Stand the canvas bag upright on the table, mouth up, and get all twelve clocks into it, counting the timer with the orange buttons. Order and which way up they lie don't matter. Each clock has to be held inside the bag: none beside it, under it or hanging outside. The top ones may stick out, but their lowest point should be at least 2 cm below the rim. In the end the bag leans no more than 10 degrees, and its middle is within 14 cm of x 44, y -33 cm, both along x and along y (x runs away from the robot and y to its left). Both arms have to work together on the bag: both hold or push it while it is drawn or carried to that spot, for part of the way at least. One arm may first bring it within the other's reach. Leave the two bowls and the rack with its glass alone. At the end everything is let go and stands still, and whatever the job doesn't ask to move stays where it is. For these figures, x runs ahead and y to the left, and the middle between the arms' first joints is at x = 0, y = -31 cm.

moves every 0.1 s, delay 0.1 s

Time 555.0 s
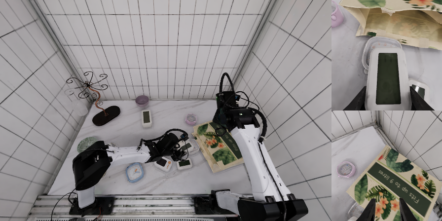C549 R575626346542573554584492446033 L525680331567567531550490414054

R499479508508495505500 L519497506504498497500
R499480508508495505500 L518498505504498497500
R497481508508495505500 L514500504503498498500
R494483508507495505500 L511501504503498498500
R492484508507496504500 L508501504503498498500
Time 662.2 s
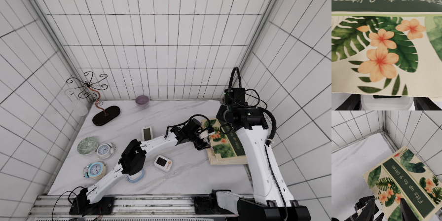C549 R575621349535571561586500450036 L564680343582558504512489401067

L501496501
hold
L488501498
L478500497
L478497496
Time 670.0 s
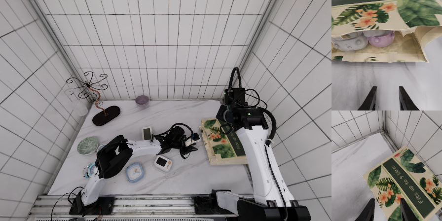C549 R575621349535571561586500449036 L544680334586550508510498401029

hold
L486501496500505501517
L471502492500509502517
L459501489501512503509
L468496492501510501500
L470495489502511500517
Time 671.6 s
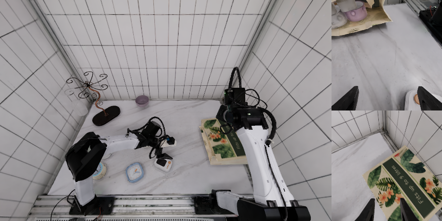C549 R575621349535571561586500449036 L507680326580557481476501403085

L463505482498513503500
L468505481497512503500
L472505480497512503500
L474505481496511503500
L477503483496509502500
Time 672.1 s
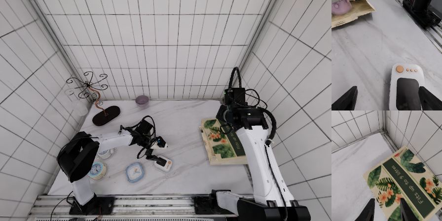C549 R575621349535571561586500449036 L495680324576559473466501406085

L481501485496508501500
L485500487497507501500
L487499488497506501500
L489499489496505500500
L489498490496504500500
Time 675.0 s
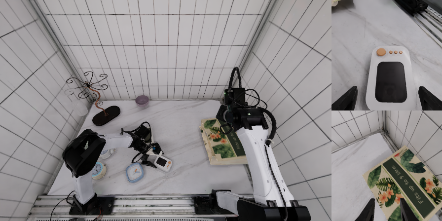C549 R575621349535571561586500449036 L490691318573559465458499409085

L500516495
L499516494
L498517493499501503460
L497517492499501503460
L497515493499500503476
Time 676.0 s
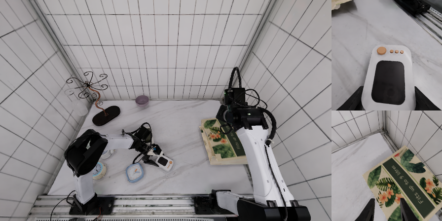C549 R575621349535571561586500449036 L491692318575556466458501409065

L495514496499500505490
L495514496500500506490
L495514496500500506490
L496497496499500506490
L497480497499500505490
L511477501498497505490
L524475507498493504490
L533473512499492502490
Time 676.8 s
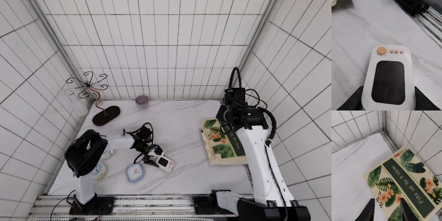C549 R575621349535571561586500449036 L492691317572559464458497409065

L540474518500490500490
L545476523500488498490
L548479525500488497490
L550479525500487496490
L551476526501487495490
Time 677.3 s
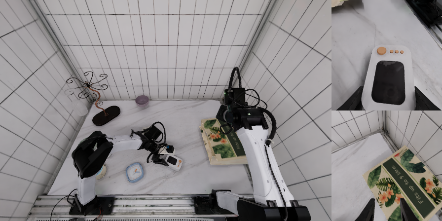C549 R575621349535571561586500449036 L508690319571564470469490406065

L551475527501487495490
L551474527501488495490
L551474527501488495490
L548474525501488495490
L536475521501491494490
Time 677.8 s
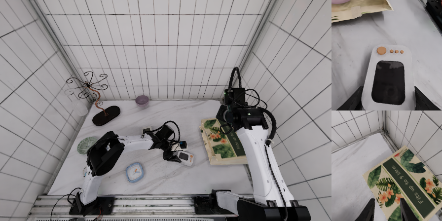C549 R575621349535571561586500449036 L523690324573565478480489403065

L531475519501492494490
L528475519502493494490
L528475518502493494490
L526474515502495494490
L523474514502496494490
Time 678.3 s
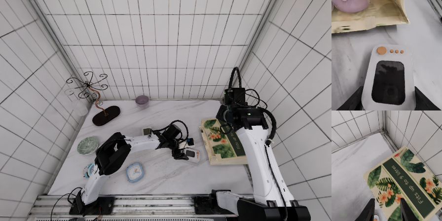C549 R575621349535571561586500449036 L533690328574565483489487401065

L520475514502496494490
L518475513502496494490
L518475512502497494490
L518474512503497494490
L518475511503498494490
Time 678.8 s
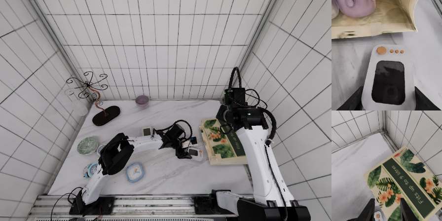C549 R575621349535571561586500449036 L538690330574566486493487401065

L514475510503498494490
L512475509503499494490
L509475509503499494490
L509475509503499494490
L509475509503499493490
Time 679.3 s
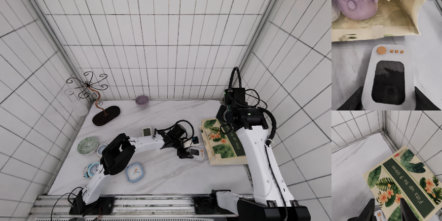C549 R575621349535571561586500449036 L539690330574566487494487401065

L509475509503499493490
L509476508503500494490
L508478508503500494490
L505483506502500495490
L501491502501501497490
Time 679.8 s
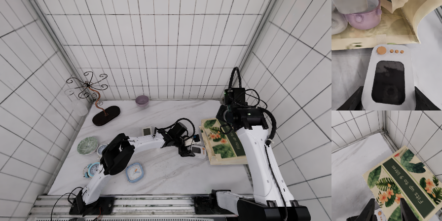C549 R575621349535571561586500449036 L541686332576564488495489401065

L500494500
L500494499
L500494498
L500495499
L500495499
L500495499
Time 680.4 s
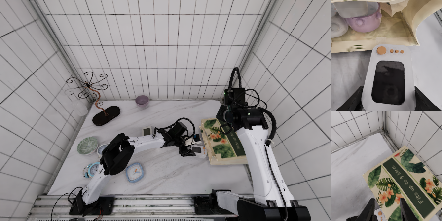C549 R575621349535571561586500449036 L542685331577563488494488401065

L500496500
L500496501
L500496501
L500496501
L500496501
L500497501
L500498501
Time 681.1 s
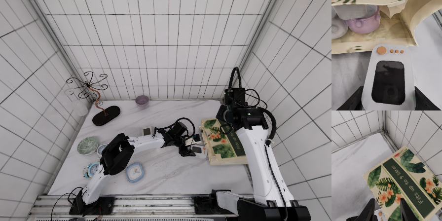C549 R575621349535571561586500449036 L542685331577563487493489401065

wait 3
L498495501502497500490
L497489502503494499490
L503488502504493499490
L511491502504492499490
L521501502502493500490
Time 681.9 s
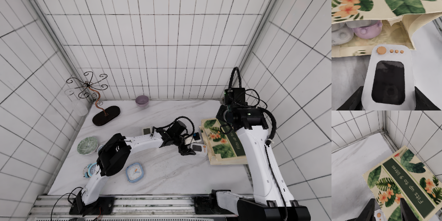C549 R575621349535571561586500449036 L541680332579561492496492400065

L528508499501495502490
L534511498500497502490
L532526497498497505490
L527539496496496507490
L525540496496496508490
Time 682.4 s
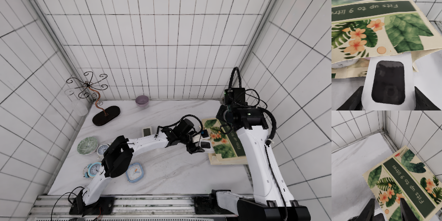C549 R575621349535571561586500449036 L553672332582557496497497400065

L525535496497497507490
L525533496497497507490
L515536496497497507490
L506541496496496508490
L500542497496497508514
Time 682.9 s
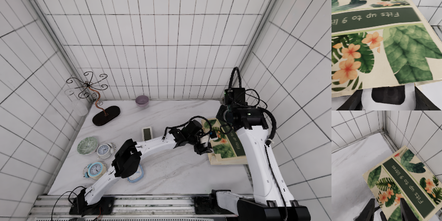C549 R575621349535571561586500449036 L562673332582556496497496400065

L499539498497497508510
L500539498497497507508
L500539498497497507500
L500539498497497508500
L499537498497498507500
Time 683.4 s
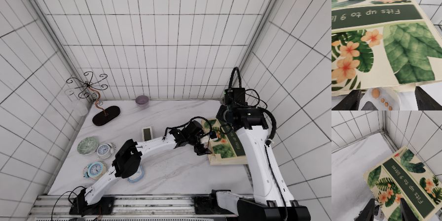C549 R575621349535571561586500449036 L562676332582558497499495400075

L499528497498498506500
L499512498499499503500
hold
L499497500
L487496502
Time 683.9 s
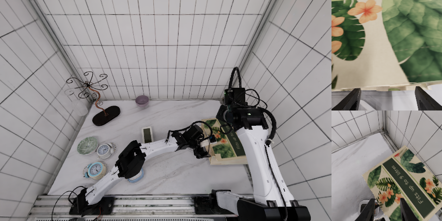C549 R575621349535571561586500449036 L562684331578562497501494400075

L474495502
L464490503
L465475507502500496500
L472477509502500496500
L479476509503502494515
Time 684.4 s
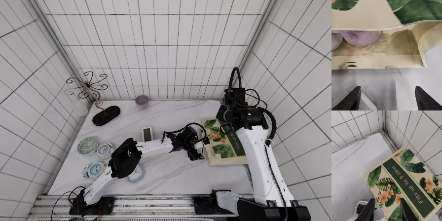C549 R575621349535571561586500449036 L552687330576565496502492400075

L484475505504503493515
L485474502505504493508
L487473502505504493500
L489472502505504493500
L491471502504504492500
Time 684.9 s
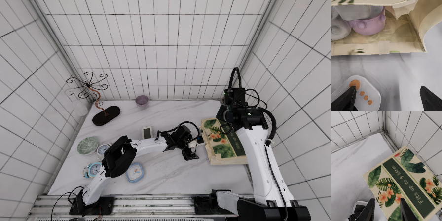C549 R575621349535571561586500449036 L545686331576565497502494400089

L492472502504503492500
L492471502504503492500
L493472502504503493500
L495473502504503493500
L498474502504503494500
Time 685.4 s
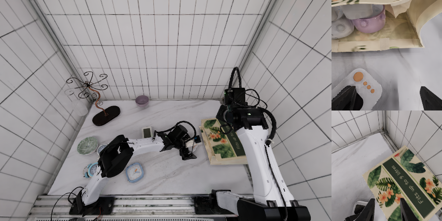C549 R575621349535571561586500449036 L542685331578563498501495400089

L498476502503503494500
L499477501503503494500
L499477501503503494500
L499479501502502495500
L500485501502502497500
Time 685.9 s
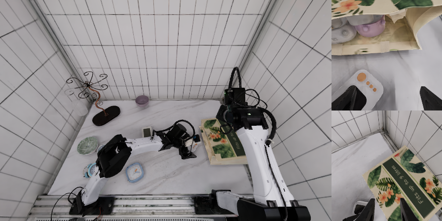C549 R575621349535571561586500449036 L542680332580560498499497400089

L500494500
L500502499
L500505500
L499505500
L499504500
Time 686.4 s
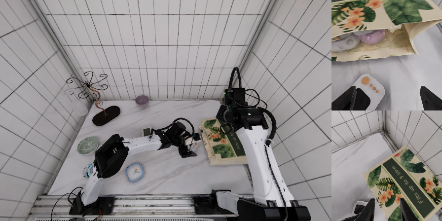C549 R575621349535571561586500449036 L542678332581558497498499400089

L499504500
L500504500
L500504500
L500503500
L500503500
L501502501
L497505499499492502460
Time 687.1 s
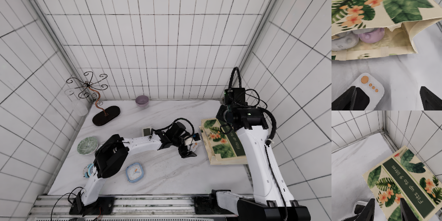C549 R575621349535571561586500449036 L541678332581559497498498400089

L493508498499485503460
L489511497499478505460
L489504496500475505460
L492493499502473503460
L492488503503472501479
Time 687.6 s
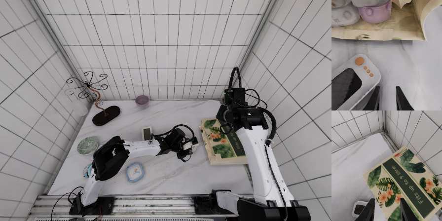C549 R575621349535571561586500449036 L537686329573567510518496402001

L489491505502471502500
L487497505502470503500
L491508507501475502500
L494517509502480501500
L500521514502486500500
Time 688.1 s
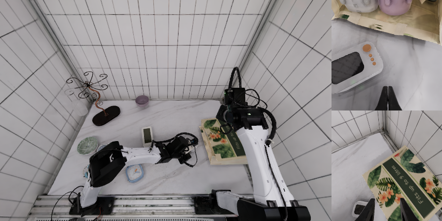C549 R575621349535571561586500449036 L535687328565570528541498409000

L505527517502490500500
L510527520501494501500
L515517524501496500500
L519503525502497499500
L518499527502497499500
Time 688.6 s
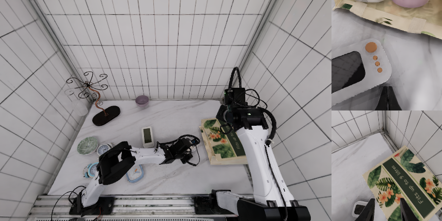C549 R575621349535571561586500449036 L538694333563570533548499412000

L515503524
L511511521500498503500
L507516520499498504500
L505517520499499504500
L493504508499499504500
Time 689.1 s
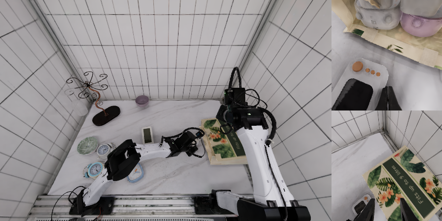C549 R575621349535571561586500449036 L547691344564567537550499413000

L481492496499500504500
L473483492500503501518
L470470495501507498518
L476463508504511492540
L483466517506513489535
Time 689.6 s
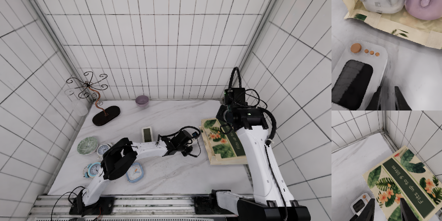C549 R575621349535571561586500449036 L537689342563571531546498411031

L488477517506514489521
L495487508505512492500
L498488502504512493534
L499486501504511493534
L499486501504510493518
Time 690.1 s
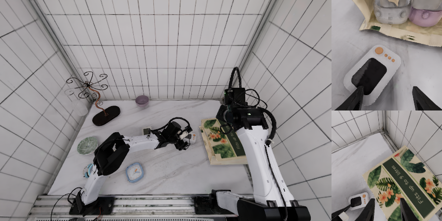C549 R575621349535571561586500449036 L532686349572565526536497407076

L496487504504509494500
L495488505504508494500
L496488505504508494500
L496489503503507494500
L498490500503506496500
